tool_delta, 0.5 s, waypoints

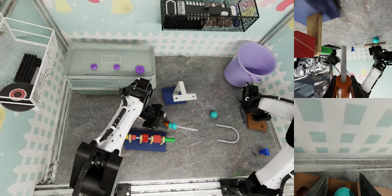R 706 723 236, 88 47 -12, -5 -15 -99, 50. L 122 603 144, 77 58 -28, 39 -8 92, 18. Camera 750, 6 91 40, 100 -7 0

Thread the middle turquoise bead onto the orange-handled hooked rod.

R505476489512486509501 L500500500500500500482
